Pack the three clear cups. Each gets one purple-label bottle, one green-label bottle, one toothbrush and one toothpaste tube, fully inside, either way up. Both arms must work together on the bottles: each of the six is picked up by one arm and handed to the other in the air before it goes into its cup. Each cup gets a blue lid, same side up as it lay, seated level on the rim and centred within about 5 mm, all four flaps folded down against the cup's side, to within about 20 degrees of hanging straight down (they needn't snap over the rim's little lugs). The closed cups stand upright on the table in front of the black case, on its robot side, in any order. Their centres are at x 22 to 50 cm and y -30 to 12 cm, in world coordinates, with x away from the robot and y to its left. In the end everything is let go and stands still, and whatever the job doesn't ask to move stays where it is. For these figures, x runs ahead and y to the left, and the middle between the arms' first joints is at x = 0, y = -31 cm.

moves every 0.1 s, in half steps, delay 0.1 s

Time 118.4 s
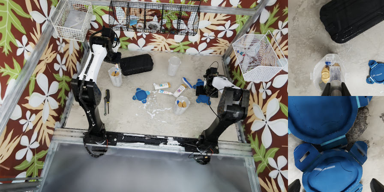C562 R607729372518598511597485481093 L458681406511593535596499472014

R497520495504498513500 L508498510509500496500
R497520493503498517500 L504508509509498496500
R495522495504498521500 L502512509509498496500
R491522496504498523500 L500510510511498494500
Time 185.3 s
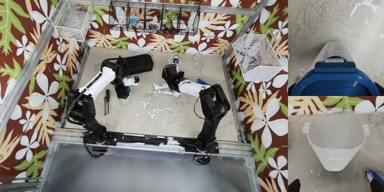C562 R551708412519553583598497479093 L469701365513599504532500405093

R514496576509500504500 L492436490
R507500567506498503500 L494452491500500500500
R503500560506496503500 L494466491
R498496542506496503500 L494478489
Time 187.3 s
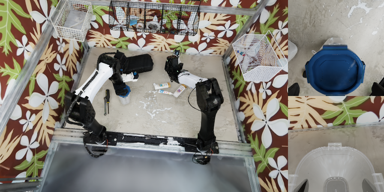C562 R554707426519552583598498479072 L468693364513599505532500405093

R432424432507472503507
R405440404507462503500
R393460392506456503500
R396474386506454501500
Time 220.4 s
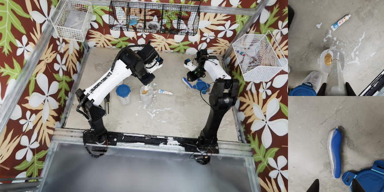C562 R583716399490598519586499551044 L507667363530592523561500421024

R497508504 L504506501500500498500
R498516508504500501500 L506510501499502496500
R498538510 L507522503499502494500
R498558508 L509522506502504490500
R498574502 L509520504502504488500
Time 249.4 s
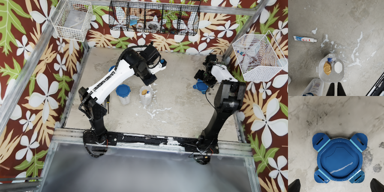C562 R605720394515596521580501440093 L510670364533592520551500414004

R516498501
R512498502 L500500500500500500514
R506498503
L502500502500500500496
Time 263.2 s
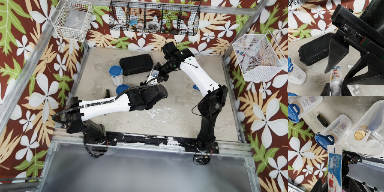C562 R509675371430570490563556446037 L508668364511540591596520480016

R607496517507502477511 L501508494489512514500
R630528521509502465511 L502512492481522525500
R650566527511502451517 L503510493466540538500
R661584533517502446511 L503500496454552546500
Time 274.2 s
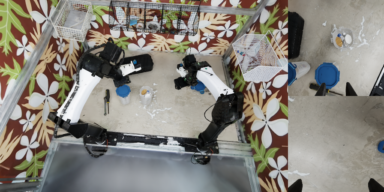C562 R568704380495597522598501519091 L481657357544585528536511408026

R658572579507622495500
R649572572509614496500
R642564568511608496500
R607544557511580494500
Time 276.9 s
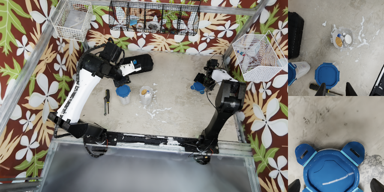C562 R605728394507596527584510446093 L481657357545585528536511408026

R484508507509492506500
R483508503505494505500
R478508500501494504500
R474510499
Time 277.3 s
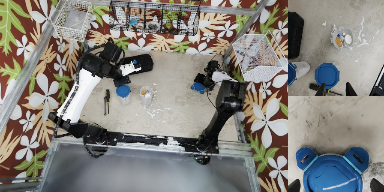C562 R605729396505595532584513448093 L481657357545585528536511407026

R474512497496496501500
R474512497496496501500
R480516496493498497500
R489516494490500490500
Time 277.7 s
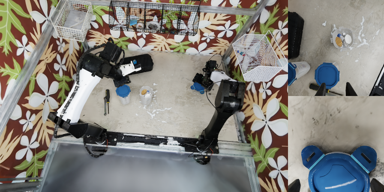C562 R603730397505595531585512449093 L481657357545585528536511407026

R493516495487500485500
R493518493485500483500
R494518491486500487500
R494516489488500489500
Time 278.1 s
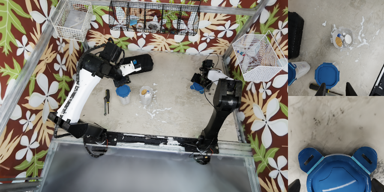C562 R602731398513595527586503449093 L481657357545585528536511407026

R494514489491500496500
R494512489492498498500
R494512489494498501495
R494512489494498501495
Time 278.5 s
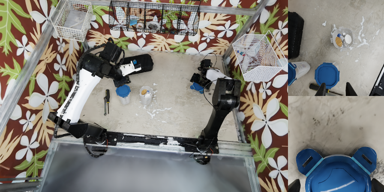C562 R602731398515595526586500449092 L481657357545585528536511407026

R494512489494498501494
R494512489494498501494
R492512490494498501494
R492512490495498503494
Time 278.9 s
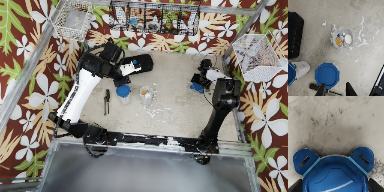C562 R602731398516595526586500449085 L481657357545585528536511407026

R491512492495498503495
R491510492495498503495
R491510492495498503507
R493510495
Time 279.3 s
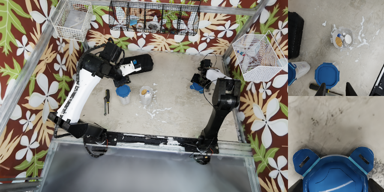C562 R602731398516595526586500449085 L481657357545585528536511407026

R493510493
R495510493
R495510493
R495510493
R495508493
R495508495
R495508495
R495508493
R495508493
R495508493
R494500491
R494492487493498503500
R483466480491490502500
R472442474491480502500
R442418460491456502500
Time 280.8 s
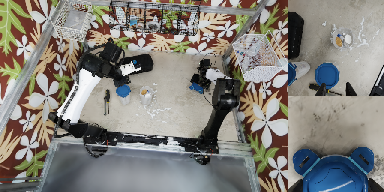C562 R600731396514596523587499451085 L481657357545585528536511407026

R419394454496438501500
R387374443501414504500
R367364440507398505500
R358370432511388508500
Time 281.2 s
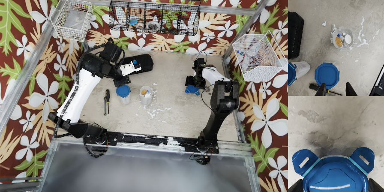C562 R581721386502599516599499489085 L481657356545585528536511407026

R358380426509386508500
R360386422511384508500
R362386424514384511500
R360376432520384514500
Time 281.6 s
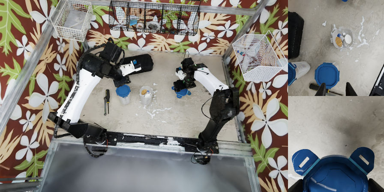C562 R556711373489599509588506548085 L481657356545585528536511407026

R360370436525386519500
R366378444528394516500
R374392445528402514500
R405412463526428511500
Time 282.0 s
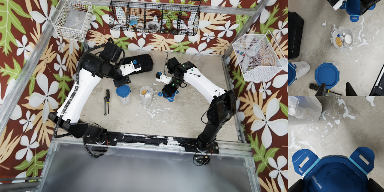C562 R531698362478597504546506589085 L481657356545585528536511407026

R432434481521450508500
R471458501515476505500
R494466511513490505500
R505464515513498507500
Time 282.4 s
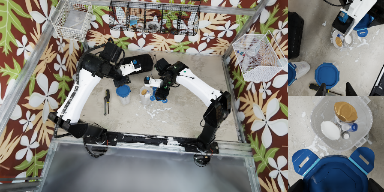C562 R522695357477597502526504597085 L481657356545585528536511407026

R507460518515500509500
R504460519515502509500
R504460519515502509500
R501462516515502509500
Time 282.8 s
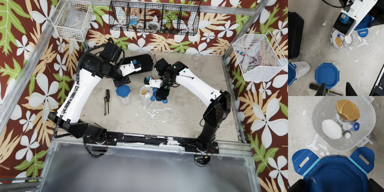C562 R522694357477597502524504597085 L481657356545585528536511407026

R501464515513502509500
R502470511511502506500
R500480508507502503500
R501494504
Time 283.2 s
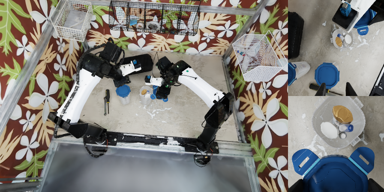C562 R523690358474596506525500597085 L481657356545585528536511407026

R501502504
R502504502
R502506502
R500504500
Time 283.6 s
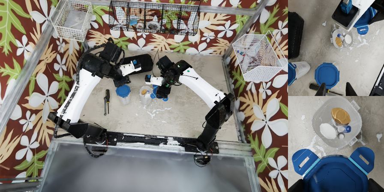C562 R523689359473596508525499597085 L481657356545585528536511407026

R500504500
R500504500
R500504500
R500504500
R500504500
R500504500
R494506501
R487506504498504500500
R468506510498506500500
R450508517498508500500
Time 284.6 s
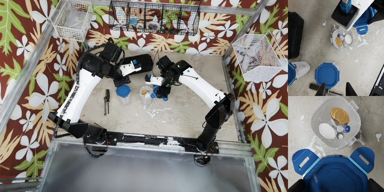C562 R522689360473596509527499596085 L481657356545585528536511407026

R433512518496508499500
R424514514496506497500
R428518515496506497500
R434520514496506497500
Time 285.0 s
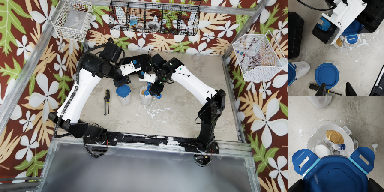C562 R510689364472595511529498596085 L481657356545585528536511407026

R454528507496504497500
R465534503
R478532496
R482528497
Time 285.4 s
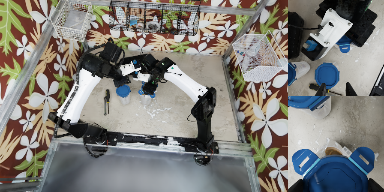C562 R505692366473596510531499595085 L481657356545585528536511407026

R487522495
R491522494
R493524493
R494522491495498495500
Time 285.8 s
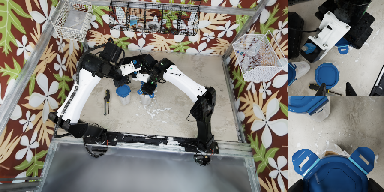C562 R504692366472595511531498595085 L481657356545585528536511407026

R494522491495498495500
R495520493
R499514496
R501506496
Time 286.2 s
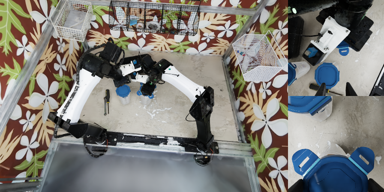C562 R503695365473596510530499595085 L481657356545585528536511407026

R502502498
hold
hold
R501500496
hold
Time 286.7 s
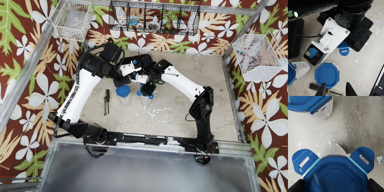C562 R503695365474596509530499595085 L481657356545585528536511407026

R499500496
R499500494
R499500494
R499500494
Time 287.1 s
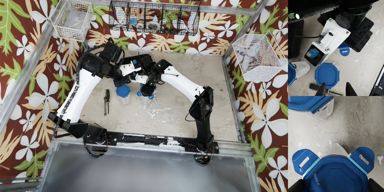C562 R503696364474596508530500595085 L481657356545585528536511407026

R501496496
R500494498
R500494498
R500492500
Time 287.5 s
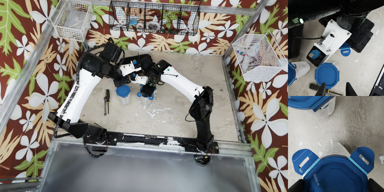C562 R503696364475596508530500595085 L481657356545585528536511407026

R500492500
R498490502
R498490502
R498490500
R498490500
R500490500
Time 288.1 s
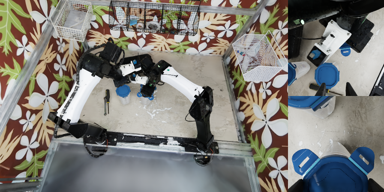C562 R503696364475596508530500595085 L481657356545585528536511407026

R500492500
R500492500
R500494500
R500496500
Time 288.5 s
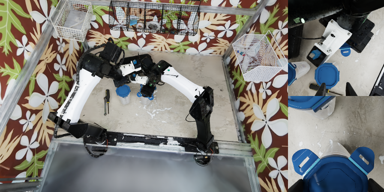C562 R503696364474596509530499595085 L481657356545585528536511407026

hold
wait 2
R500498500500500502505 L491502504500494498500
L482502511502490498500
R500498502 L464506517502484498500
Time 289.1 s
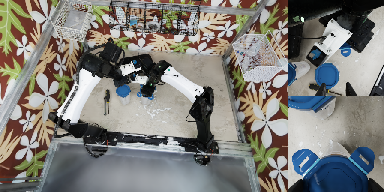C562 R503695364474596509530499595085 L481657357544585528536511408026

R499500504 L448506525502476498500
R497504504 L451504523502478498500
R497504506 L460502519502482498500
R497508506 L477502512502490498500
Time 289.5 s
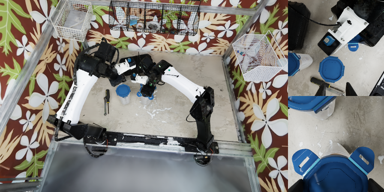C562 R503695364474596509530499595085 L474658360541586532547511412026

R497512506 L487502506502494498500
R497516506 L495500503
R497520504 L496498501
R500520502 L495498503
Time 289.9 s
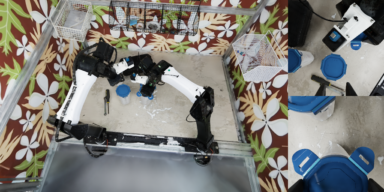C562 R503696364473596510530499595085 L473659360540586532548510413026

R500516502 L496498501
R500512502 L496498501
R502508500
R502510500498500500514
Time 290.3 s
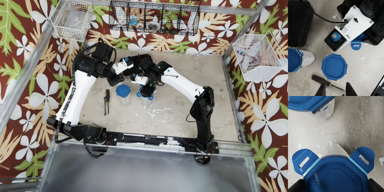C562 R502697364473596510530499595085 L472659360540585534549511413026

R502510500498500500510
R502510498498500498507
R502506498
R504496499498500498500
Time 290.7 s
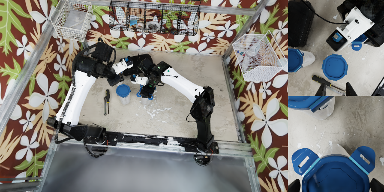C562 R503698364474596509530499595093 L472659361540585534549511413026

R505490497
R505474497496500497500
R505458497
R502456500498504500500
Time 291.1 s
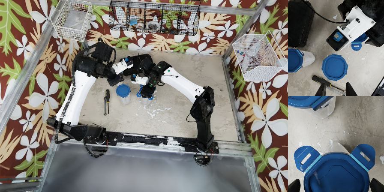C562 R503693364473596510530498595093 L472659360541585534549511413026

R504476499494506497500
R509498494487522495500
R511508496482538497500
R515516497469564500500
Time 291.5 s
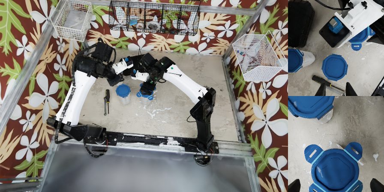C562 R503688364472595511535499594093 L472659360541585534549511413026

R517518497460584505500
R517520497451594509500
R516522499447596512500
R516524499455576510500
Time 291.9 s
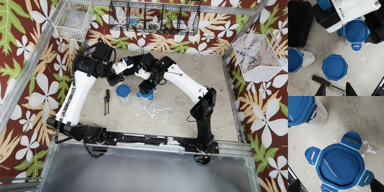C562 R505688364470595506570517570093 L472659360541585534549511413026

R515526497464556505500
R507520493477532502500
R503512496485518501500
R500508498492510500500
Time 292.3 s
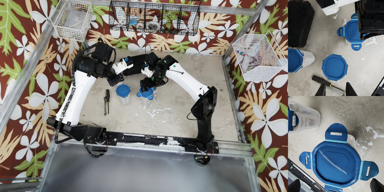C562 R507690363469595501583526550093 L472659360541585534549511413026

R500506498494504499500
R500508500
R500508500
R500508500
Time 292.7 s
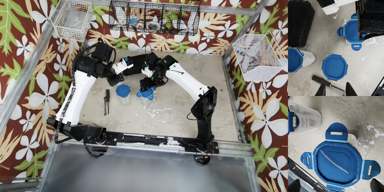C562 R507690363469595501583527548093 L472659360541585534549511414026

R500508500
R500506502
R499506504
R499506504
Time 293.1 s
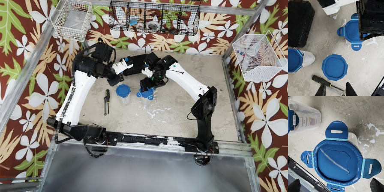C562 R507690363469595500584527548093 L472659360541585534549511414026

R500508502
R502504500
R500502500
hold
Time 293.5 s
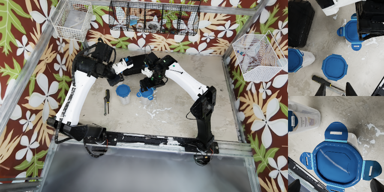C562 R507691363470595499584527547093 L472659360541585534549511414026

R499504504502502502500
R499508506
R499516506
R499520506
R497524504
R498522502
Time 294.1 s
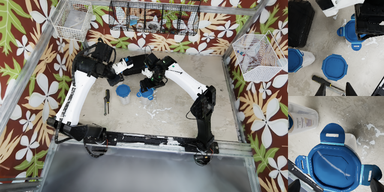C562 R507694364470595499584527547093 L472659360541585534549511414026

R496518501
R494512499504502503500
R492500498506502501500
R493494497506502499500
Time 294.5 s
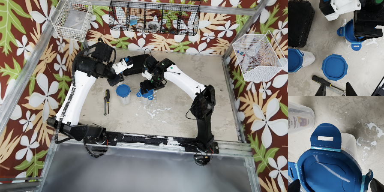C562 R507699364471596498585527546093 L472659360541585534549511414026

R493492497507502493500
R492494498510500490500
R486492499513500486500
R485498501511500484500
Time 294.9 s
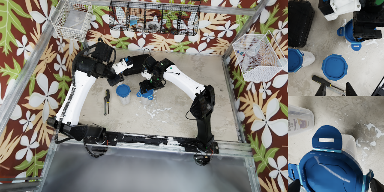C562 R506698364472596500586525545093 L472659360541585534549511414026

R490502500510500482500
R494504501510500482500
R498502498510500482500
R498500498511500484500
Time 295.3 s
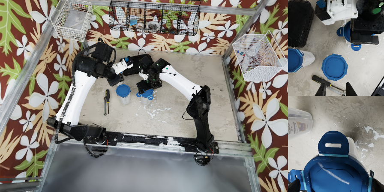C562 R504698364480598504587516546093 L472659360541585534549511413026

R499500496511500484500
R500502498511500484500
R500502498513500484500
R500504498513500484500
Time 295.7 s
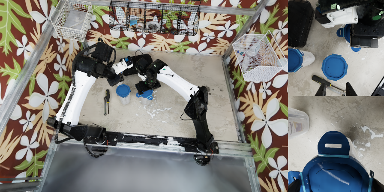C562 R503698364485599508588509547093 L472659360541585534549511413026

R501506496513500486500
R503510494511498486500
R507512497509498487500
R511516498506498489500
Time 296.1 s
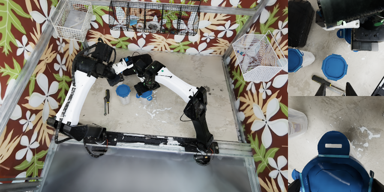C562 R503698363489599511588505547093 L472659360541585534549511413026

R514520501506498491500
R516524499504500491500
R521526498504500491500
R515518499503498493500
